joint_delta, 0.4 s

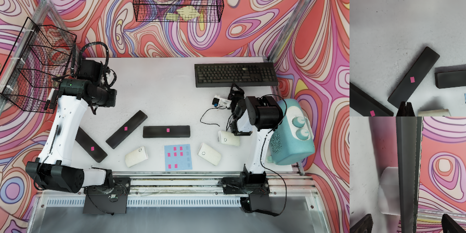R joints 1 126 36 83 -1 -90, 474 -297 60, 99 2 -13, 13 0 99, 75. L joints -8 77 85 -73 -1 -2, 295 267 251, 41 -5 -91, -9 -100 1, 0. Camera -142 -2 945, 46 1 -89, 0 -100 -1

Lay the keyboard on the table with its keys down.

R499505517484496500499 L500503500500500500500
